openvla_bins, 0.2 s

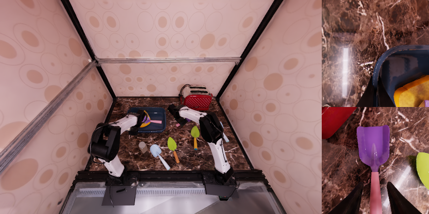R 193 130 890, 39 37 84, 55 64 -53, 50. L -236 197 800, -44 49 76, -1 -84 54, 4. Camera 798, 0 -64 -77

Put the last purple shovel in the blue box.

128 128 127 128 128 128 145 128 128 128 128 128 128 0
